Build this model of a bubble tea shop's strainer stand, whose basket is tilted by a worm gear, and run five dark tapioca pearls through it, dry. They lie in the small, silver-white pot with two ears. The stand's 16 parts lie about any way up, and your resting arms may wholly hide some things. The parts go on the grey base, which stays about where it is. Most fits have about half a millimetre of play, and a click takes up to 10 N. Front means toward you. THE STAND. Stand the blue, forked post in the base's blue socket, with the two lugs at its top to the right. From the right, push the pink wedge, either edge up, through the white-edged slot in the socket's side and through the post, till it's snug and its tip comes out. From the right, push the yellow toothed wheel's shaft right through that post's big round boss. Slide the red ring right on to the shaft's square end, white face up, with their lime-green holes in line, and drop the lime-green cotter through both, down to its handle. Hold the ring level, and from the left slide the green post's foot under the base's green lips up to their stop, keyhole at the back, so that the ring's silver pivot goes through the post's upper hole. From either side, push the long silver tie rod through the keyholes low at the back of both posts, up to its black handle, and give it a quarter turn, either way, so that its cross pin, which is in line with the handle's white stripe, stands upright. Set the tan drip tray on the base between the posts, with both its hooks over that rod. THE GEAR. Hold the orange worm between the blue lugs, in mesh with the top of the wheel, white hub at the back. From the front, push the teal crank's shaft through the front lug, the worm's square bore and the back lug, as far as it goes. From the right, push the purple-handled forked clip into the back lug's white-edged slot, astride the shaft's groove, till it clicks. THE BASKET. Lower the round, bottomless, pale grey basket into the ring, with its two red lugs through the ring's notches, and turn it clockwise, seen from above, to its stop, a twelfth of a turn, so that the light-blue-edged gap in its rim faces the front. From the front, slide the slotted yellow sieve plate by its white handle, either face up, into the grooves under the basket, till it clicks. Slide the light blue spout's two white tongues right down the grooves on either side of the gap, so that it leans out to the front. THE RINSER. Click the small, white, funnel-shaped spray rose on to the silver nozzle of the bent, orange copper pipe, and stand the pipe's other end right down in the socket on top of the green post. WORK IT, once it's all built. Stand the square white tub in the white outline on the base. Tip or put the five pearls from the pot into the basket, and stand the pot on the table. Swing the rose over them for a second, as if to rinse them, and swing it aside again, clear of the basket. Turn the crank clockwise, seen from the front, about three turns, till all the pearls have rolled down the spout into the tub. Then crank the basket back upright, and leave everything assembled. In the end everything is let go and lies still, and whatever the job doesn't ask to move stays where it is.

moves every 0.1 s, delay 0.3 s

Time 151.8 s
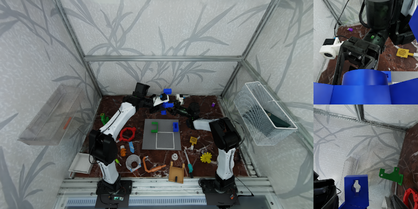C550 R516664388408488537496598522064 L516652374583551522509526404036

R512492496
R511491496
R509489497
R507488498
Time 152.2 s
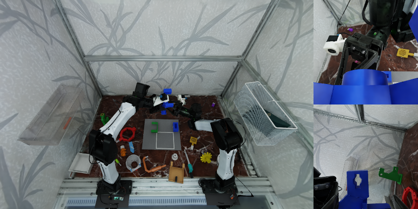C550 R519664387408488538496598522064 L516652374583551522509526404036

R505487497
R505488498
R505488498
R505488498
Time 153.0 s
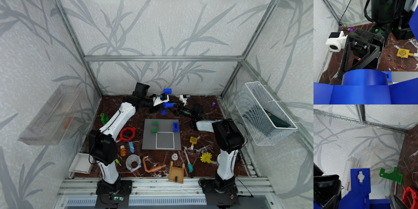C550 R521663386409486538495597523064 L516652374583551522509527404036

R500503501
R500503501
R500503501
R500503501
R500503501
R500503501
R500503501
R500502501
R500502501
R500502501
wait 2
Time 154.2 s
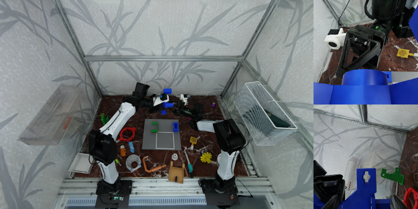C550 R522661386409486538495597523064 L516652374583551522509527404036

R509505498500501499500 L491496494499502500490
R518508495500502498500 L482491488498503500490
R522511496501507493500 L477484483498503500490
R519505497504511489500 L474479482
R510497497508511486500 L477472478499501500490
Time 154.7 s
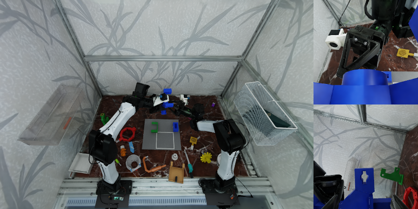C550 R523663386409487539496598521064 L516652373584551521508527404036

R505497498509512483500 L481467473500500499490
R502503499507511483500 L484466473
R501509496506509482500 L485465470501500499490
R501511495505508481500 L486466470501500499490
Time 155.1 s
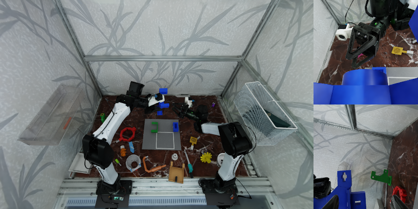C550 R530666385412496548507597521064 L509646368583551521508526404036

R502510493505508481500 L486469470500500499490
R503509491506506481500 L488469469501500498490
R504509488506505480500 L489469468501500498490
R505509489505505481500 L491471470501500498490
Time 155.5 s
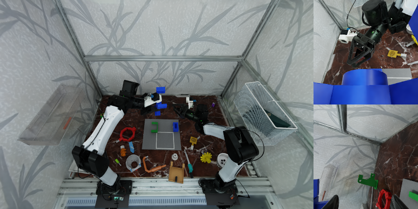C550 R531668384417506555523594524064 L506636360584549523508530405036

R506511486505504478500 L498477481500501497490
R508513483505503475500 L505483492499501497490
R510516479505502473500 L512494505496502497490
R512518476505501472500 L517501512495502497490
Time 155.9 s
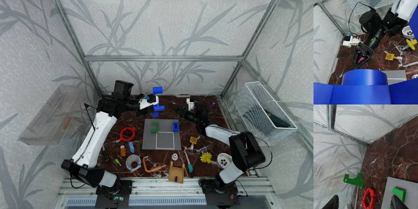C550 R532671381423520561542587526064 L502624349585546526509536407036

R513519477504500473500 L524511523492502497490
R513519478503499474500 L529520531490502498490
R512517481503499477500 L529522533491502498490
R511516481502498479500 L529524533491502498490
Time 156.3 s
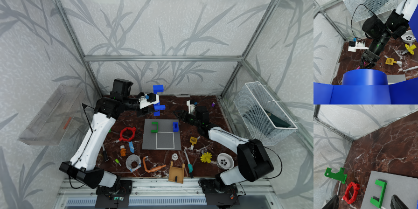C550 R536674375431534563562573528064 L505620348587543524508536407036

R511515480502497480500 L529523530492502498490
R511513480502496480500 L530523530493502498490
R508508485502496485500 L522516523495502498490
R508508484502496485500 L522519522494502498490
